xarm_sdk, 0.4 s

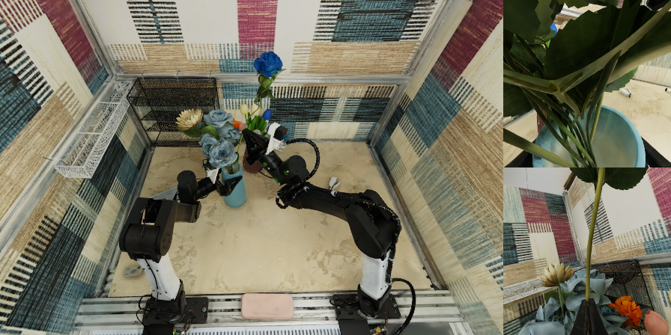R 423 72 383, 61 63 47, 78 -56 -26, 3. L 422 126 189, 57 -82 0, -82 -57 2, 77. Camera -115 65 884, 62 -1 -78, -2 -100 0
right.set_servo_cartesian([423.4, 72.5, 382.8, -29.0, -57.4, -100.7])
right.set_gripper_position(25)
left.set_servo_cartesian([422.2, 126.1, 188.8, 79.5, -89.1, 45.1])
left.set_gripper_position(708)

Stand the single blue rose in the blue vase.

right.set_servo_cartesian([422.7, 80.0, 322.6, -26.8, -58.4, -103.3])
right.set_gripper_position(0)
left.set_servo_cartesian([422.3, 126.2, 188.8, 78.1, -89.2, 46.5])
left.set_gripper_position(322)
